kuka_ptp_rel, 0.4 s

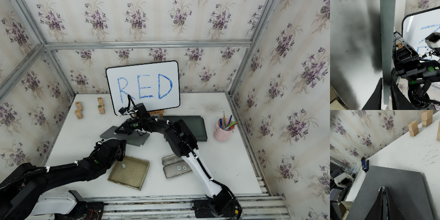R joints 37 149 110 5 -58 8, 384 187 71, -17 94 -28, 83 -1 -56, 4. L joints -40 75 23 17 -19 -104, 299 134 84, 81 -22 -54, 52 -14 84, 13. Camera -146 -66 863, 65 -2 -76, -2 -100 0

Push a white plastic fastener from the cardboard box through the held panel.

R: PTP_REL {A1 -2.76, A2 -6.35, A3 -4.57, A4 5.02, A5 -0.72, A6 -4.25}
R: GRIP(26.4)
L: GRIP(0.0)
